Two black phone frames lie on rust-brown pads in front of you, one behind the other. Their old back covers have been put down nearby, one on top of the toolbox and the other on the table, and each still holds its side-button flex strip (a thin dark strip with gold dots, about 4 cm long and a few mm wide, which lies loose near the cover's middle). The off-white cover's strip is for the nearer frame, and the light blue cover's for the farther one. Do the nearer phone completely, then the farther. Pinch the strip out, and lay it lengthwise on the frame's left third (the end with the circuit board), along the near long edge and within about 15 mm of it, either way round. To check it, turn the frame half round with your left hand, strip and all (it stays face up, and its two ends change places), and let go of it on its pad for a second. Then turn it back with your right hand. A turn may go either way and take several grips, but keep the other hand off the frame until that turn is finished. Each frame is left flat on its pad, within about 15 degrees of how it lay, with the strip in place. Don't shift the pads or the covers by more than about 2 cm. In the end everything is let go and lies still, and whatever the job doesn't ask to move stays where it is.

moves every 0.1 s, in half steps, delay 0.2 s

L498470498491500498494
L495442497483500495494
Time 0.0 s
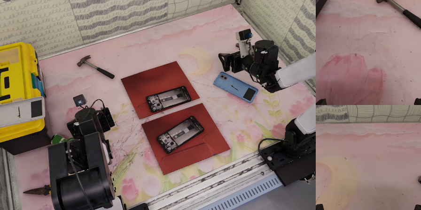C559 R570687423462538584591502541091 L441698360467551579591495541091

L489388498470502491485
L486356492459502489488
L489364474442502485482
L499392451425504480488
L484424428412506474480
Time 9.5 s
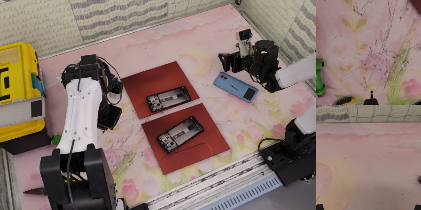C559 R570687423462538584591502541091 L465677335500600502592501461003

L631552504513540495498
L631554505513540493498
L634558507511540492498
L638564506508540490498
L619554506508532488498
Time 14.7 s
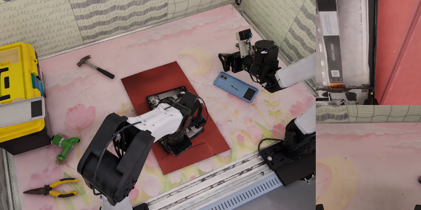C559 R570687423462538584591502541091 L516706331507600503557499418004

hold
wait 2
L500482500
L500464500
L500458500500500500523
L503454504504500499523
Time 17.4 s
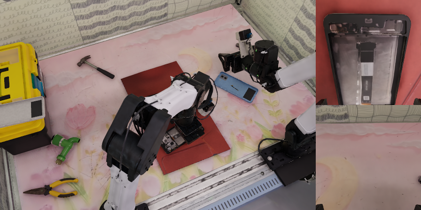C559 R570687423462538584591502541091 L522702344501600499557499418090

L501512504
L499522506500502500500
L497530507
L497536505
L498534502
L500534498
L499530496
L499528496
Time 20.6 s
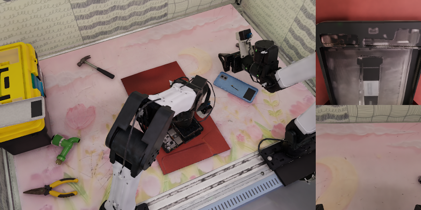C559 R570687423462538584591502541091 L521708346500600500557500418073

L502502498498500500507
L500478498
L500454498
L500446498
L502442500
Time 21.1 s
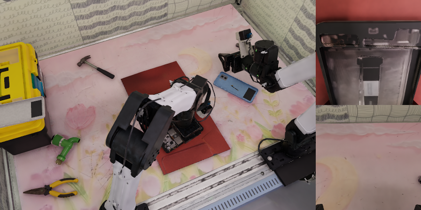C559 R570687423462538584591502541091 L521708346499600499557499418073

L502452502
L502460502
L507464503505518495500
L509466504507538495500
L511464506507570493500
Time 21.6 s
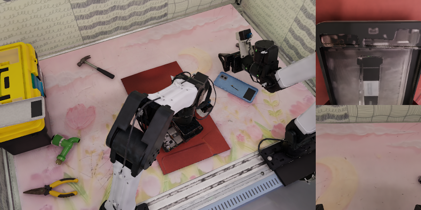C559 R570687423462538584591502541091 L521705345497600496557498418073

L511466506507594493500
L512466508506610491500
L514466508506618491500
L514474508506606491500
L514482508507594493500
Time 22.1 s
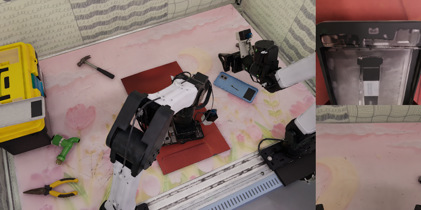C559 R570687423462538584591502541091 L520705345497600495516495401073

L514494508509564492500
L512506508509540492500
L509512504507522495500
L509512504505512495500
L509506506505506495500
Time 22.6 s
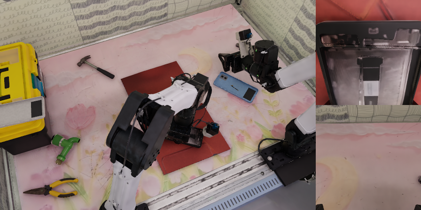C559 R570687423462538584591502541091 L521706345497600496472495404073

L509502504505504495500
L509500504505504495500
L509500504505504495500
L509500504505504495518
L509500504505504495518
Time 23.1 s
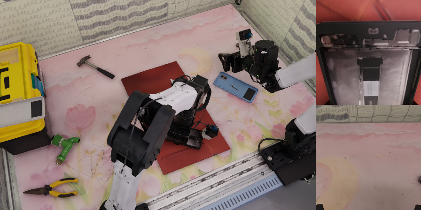C559 R570687423462538584591502541091 L521708345497600496470496405073

L509500506505502495512
L513502516509502494500
L513502516511502494500
L513502516511502494500
L511474514509502494500
L510446512509502494500
L511434516511502494500
L510424512511500494500
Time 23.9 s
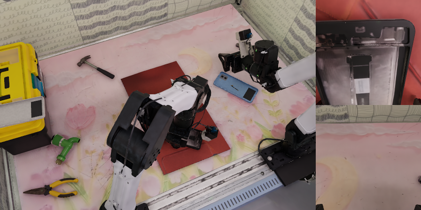C559 R570687423462538584591502541091 L520707343496600494469493405089

L505436505509474496500
L502444502507446497500
L502454502507400497500
L505458503510364498500
L505460505510338498500
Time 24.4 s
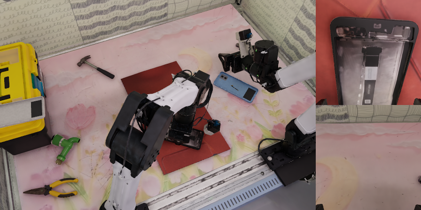C559 R570687423462538584591502541091 L521703345497600495482494402090

L507460507512324498500
L507460507512318498500
L507460507512316498500
L507464507512314498500
L507470507512314498500
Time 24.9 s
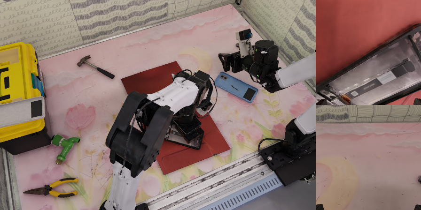C559 R570687423462538584591502541091 L521702344497600494569498428090

L507476507512312498500
L507480507512312498500
L505486507512312500500
L505488507510312500500
L505488507510336500500
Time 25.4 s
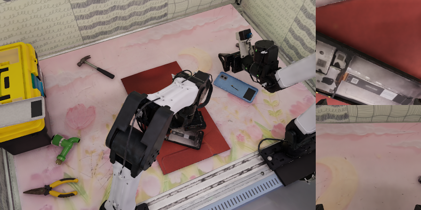C559 R570687423462538584591502541091 L521703344498600495596503528090

L503490506510358498500
L503488504508404499500
L502486502508442499500
L503480504508470499500
L503480504508484499500
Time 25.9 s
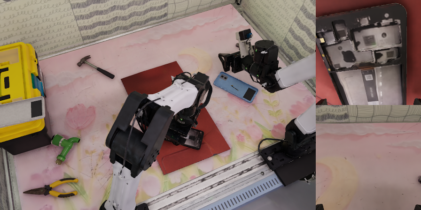C559 R570687423462538584591502541091 L522704344499600496545504589090

L500480502506490499500
L500480502506494499500
L500482502506498499500
L500482502
L498486500
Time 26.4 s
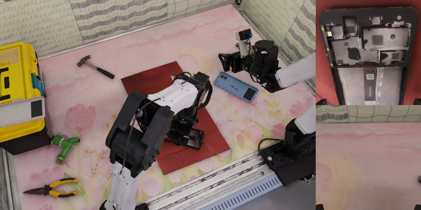C559 R570687423462538584591502541091 L522704345499600497532503595090

L496494501
L496500499
L498502498
hold
hold
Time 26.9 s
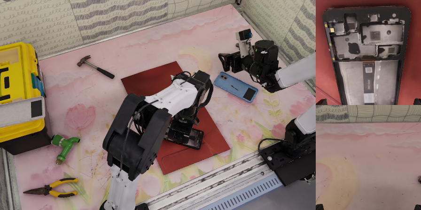C559 R570687423462538584591502541091 L522702345500600500532500595090

L500512500498498500500
L500524500
L500532500498496500500
L500536500
L503536504
L503536504
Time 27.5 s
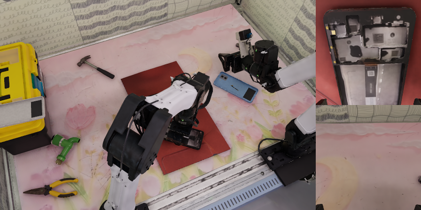C559 R570687423462538584591502541091 L522703345499600500532500595090

L503534506
L503534504
L502528502
L500524502
L500522500
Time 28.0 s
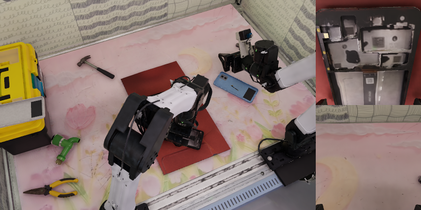C559 R570687423462538584591502541091 L522706345500600501532499595090

L500520500
L500520500
L500520500
L500518500
L500510500
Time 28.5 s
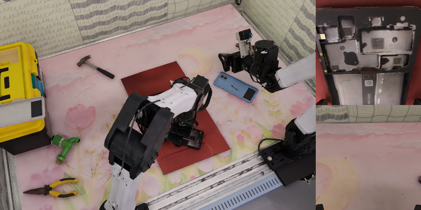C559 R570687423462538584591502541091 L522707345500600500531500595090

L500506500
L500506502
L500504500500498500496
L500502500500500500500
L500502500500500500494
L498502498498500500494
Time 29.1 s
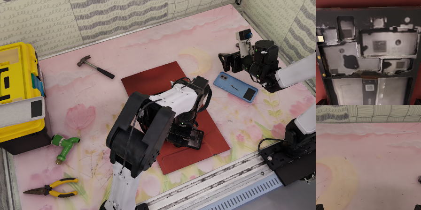C559 R570687423462538584591502541091 L522708345499600500531500595088

L497502496498500500494
L497502496498502500494
L499502496498502500494
L497502496498502500494
L497502494498502500494
